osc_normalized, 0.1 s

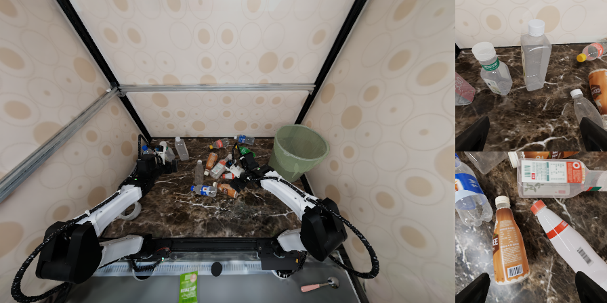R 302 -115 127, 34 37 -86, 80 -60 6, 91. L 395 265 178, 87 -8 -49, -10 -99 -1, 94. Camera -59 -59 799, 64 -1 -77, -1 -100 1

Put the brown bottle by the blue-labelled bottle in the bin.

[-0.018, 0.022, 0.004, -0.010, 0.013, 0.034, -0.90, 0.003, 0.000, 0.001, 0.000, 0.000, 0.000, -1.00]
